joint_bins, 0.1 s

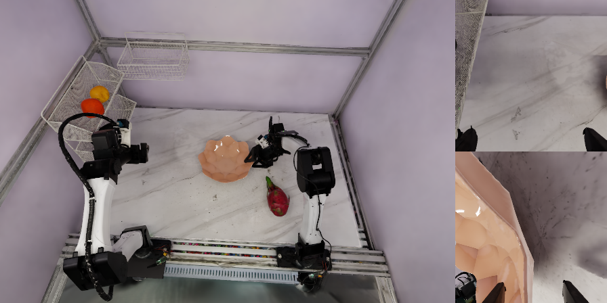R joints 11 122 86 -45 -43 15, 388 -101 49, -4 69 -72, -2 -72 -69, 49. L joints 13 57 62 -46 10 8, 295 342 262, 76 0 -66, 0 -100 0, 88. Camera -182 -20 975, 56 2 -83, 5 -100 1

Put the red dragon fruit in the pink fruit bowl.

125 125 130 121 128 123 155 128 128 128 128 128 128 247
